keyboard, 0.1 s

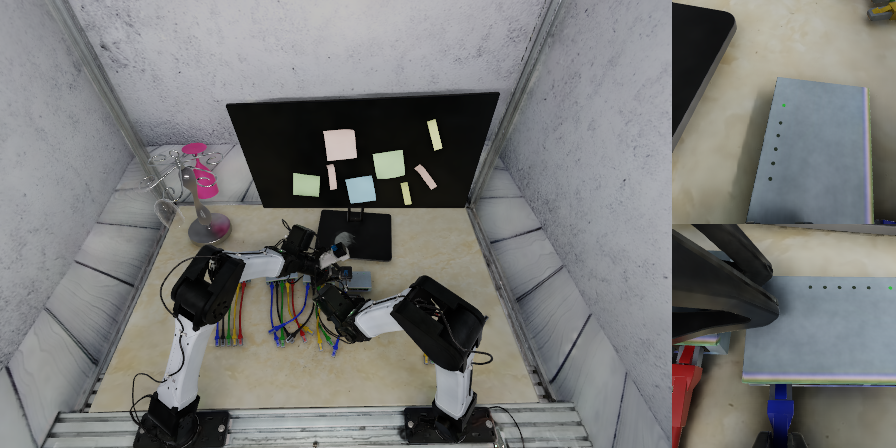R 22 856 471, 0 68 74, 100 0 -1, 6. L 6 839 548, 79 60 13, 15 1 -99, 14. Camera 877, 0 74 67, 100 1 0

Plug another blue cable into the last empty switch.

R> z13 L> r1
